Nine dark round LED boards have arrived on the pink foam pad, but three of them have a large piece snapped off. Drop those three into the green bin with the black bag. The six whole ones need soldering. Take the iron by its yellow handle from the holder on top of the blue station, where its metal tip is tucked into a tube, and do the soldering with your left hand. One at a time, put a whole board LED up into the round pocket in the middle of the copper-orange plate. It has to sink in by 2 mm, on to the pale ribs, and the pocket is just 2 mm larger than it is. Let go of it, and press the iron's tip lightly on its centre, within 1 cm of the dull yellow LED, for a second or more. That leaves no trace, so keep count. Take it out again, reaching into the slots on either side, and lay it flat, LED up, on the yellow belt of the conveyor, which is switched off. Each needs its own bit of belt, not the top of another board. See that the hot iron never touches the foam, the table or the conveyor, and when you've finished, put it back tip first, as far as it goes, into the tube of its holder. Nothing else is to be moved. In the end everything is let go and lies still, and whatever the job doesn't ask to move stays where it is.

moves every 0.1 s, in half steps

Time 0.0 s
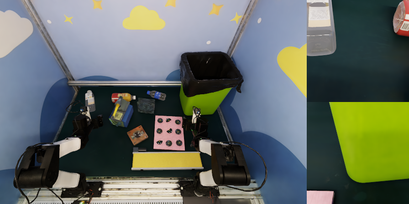C550 R565696379502543590600500498097 L405695379495547588599488512097

R488496487492498499500 L501480492499502502500
R478490474484496498500 L500462483497504501500
R462480460475494497460 L501432475497506503500
R455472455472494496460 L500412472498506506500
R458476458469496497474 L501416475495506507500
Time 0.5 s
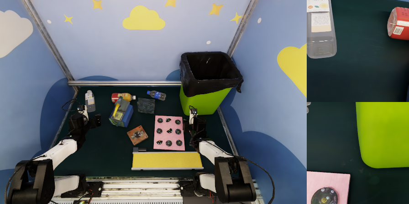C550 R558693373498552585600498503057 L405684375496547588599489510097

R459490455463498497494 L511426470491508507460
R460502448459498495500 L521438461486508508460
R459502446459498495500 L528442459486508508467
R456500447461498496500 L548444458486510508487
R455498451461500496500 L558450460488508508493
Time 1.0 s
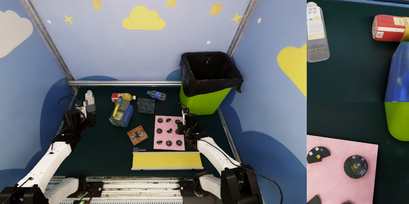C550 R548692365495569572599497510053 L410672369500549587599491505046

R454500453464500495500 L560458461488506508500
R453504454462502494500 L559466463488500508500
R453512454460502493500 L560468467491498507500
R453512454460502493500 L559470469493496508500
R451510454460502493500 L557476473495494507500
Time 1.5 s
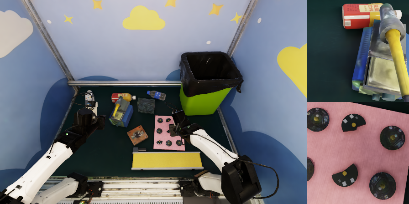C550 R536693358494583555599497517053 L428666362508555583600495494046

R448508452460500493500 L557482475495492507500
R453508454462502492500 L550490481495490507500
R448508450460500491500 L540494485497488507500
R444510445458500493500 L530496490500488506500
R452508452462500494500 L517492494502488505500
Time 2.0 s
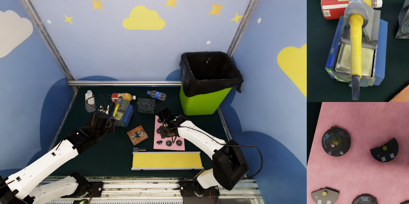C550 R521695350496594533597497522053 L442667357508560580600499491046

R460516453464500495500 L504486501504488501500
R470520456464500495500 L493482506506488500500
R471522459465498495500 L491478507506490500500
R477516465472498496500 L493480506506492502500
R487516473482500497500 L495480507504494501500
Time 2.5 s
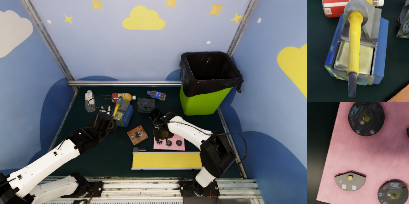C550 R515699345498599516597498525053 L443668357506560580600500493046

R493514478488502498500 L495480507504494501500
R496516483492502499500 L496484505504496501500
R497520484493502497500 L496494500
R499524485493502497500
R500528483493502497500
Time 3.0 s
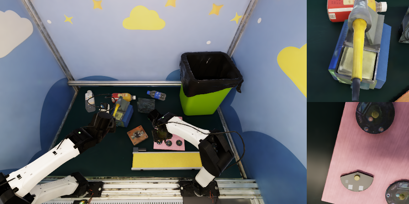C550 R513701344497599515597499524053 L442665357503558581600500495046

R500528483493502497500
R501522485493502497500
R501516487493500497500
R502512488493500497500
R503512486493500495500
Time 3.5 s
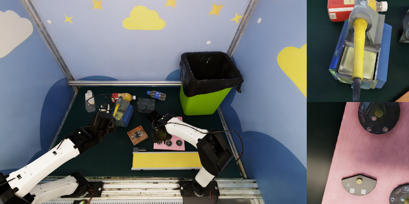C550 R512703344497599515597500524053 L442665357503559581600501496046

R505510487493500495500
R506510485493500495500
R507508488495502496500
R507506488
R506504489
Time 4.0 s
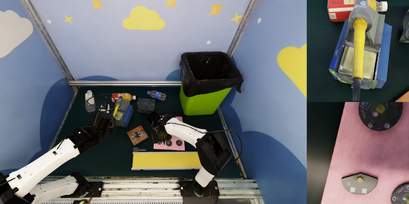C550 R513704343498599513597499524053 L442665357503559581600501496046

R505504493
R503502497
hold
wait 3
R499512504
R499522508
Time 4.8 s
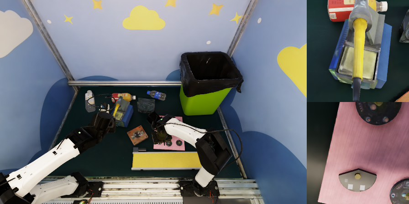C550 R513704342499599512597498523053 L442665357503559581600501496046

R498528512
R494518515
R491512518505498504500
R491510518504498506500
R494514517
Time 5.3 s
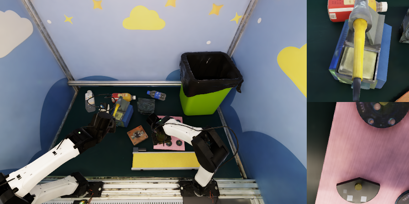C550 R513709342500599510597498523053 L442665357503558581600501496046

R494516515
R494516517
R495512518
R496506516
R497500514
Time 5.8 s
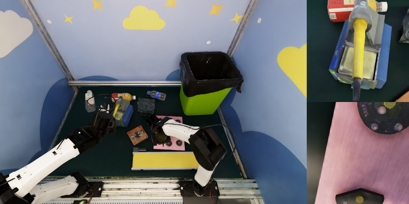C550 R513712343500599510597498523053 L442665357503558581600501496046

R497498514
R498498512
R498498510
R497498507
R497498503
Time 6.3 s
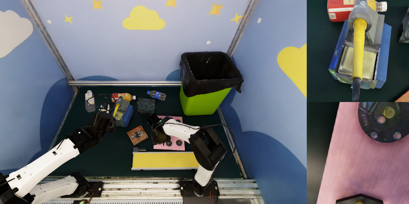C550 R512712344498599511597499524053 L442665357503559581600500495046

hold
R499504502
R499510502
R499516502
R501518498
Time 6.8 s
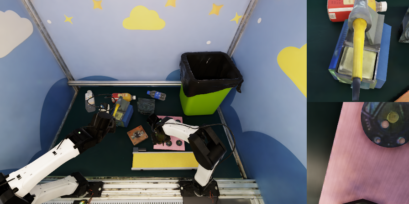C550 R512713345498599512597499525053 L442665357503559581600500495046

R501518498
R501516498
R500516500
R501516498
R501516498
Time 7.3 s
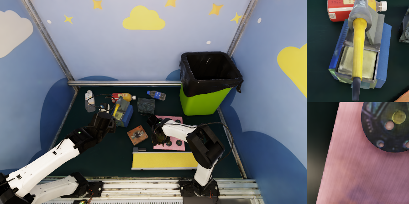C550 R512716345498599512597499525053 L442666357503559581600501495046

R501516498
R501518498
R500500500
hold
R500498500
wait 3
R500498500500500500478
R500498500500500500478
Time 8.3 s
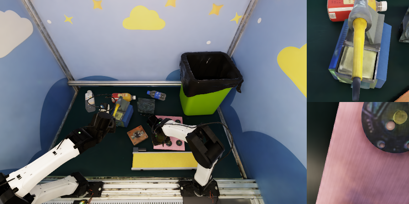C550 R512716345498599512597499525041 L442666357503559581600501495046

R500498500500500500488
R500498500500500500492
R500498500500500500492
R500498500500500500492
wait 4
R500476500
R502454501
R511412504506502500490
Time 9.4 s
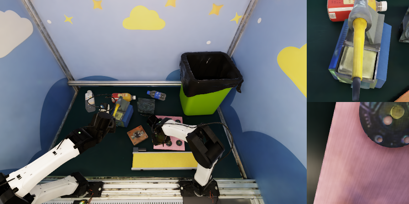C550 R512715344499599510597499525038 L442666357503559581600501495046

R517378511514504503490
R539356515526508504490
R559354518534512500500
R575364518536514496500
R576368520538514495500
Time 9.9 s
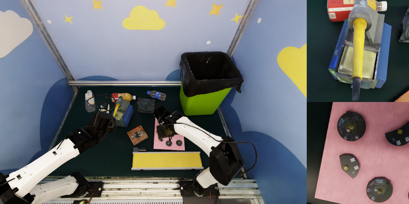C550 R520689348496596527598499518028 L442666357503559581600501495046

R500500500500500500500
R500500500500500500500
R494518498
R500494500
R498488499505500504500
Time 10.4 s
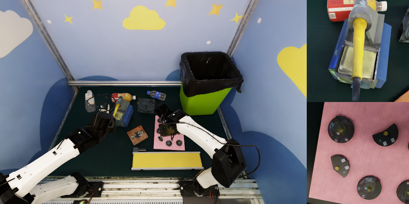C550 R522688348497596527598498517028 L442666357503559581600501495046

R498488499
R487506499501498503524
R478524500496496500524
R470544501491494501513
R465556502487492499500
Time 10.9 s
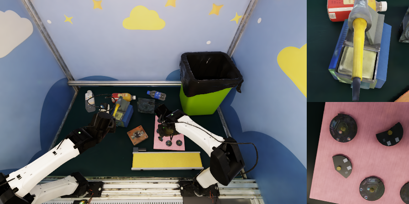C550 R520691348498597524598498518051 L442666357503559581600500495046

R464554504487492499500
R467546502491494501500
R473532503495494502500
R475524503497494503500
R480522503497496503500
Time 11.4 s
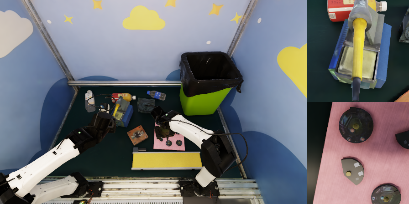C550 R516698348497598518598499521051 L442666357503559581600500495046

R480524503496496500500
R480524501496496500500
R480524501496496500500
R480520503
R481516506497496501500
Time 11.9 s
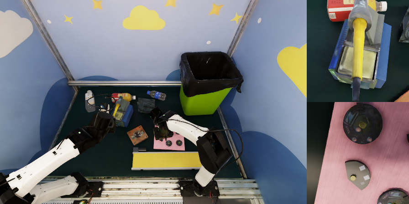C550 R515702348498599514597499522051 L442666357503559581600500495046

R483510504
R485506505
R485500505
R487500506
R487500506
R489500507
